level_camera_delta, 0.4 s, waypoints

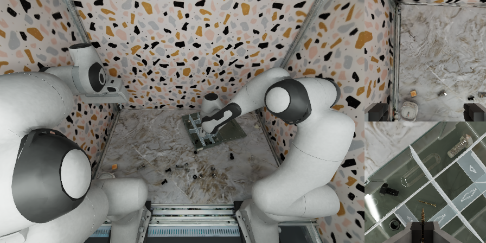R 160 795 614, 1 100 4, 33 -4 94, 2. L -338 511 521, 0 100 -1, 100 0 3, 78. Camera 894, 1 76 65, 100 -1 0

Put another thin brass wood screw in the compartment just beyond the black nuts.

R497531512496493501498 L500500500500500500500
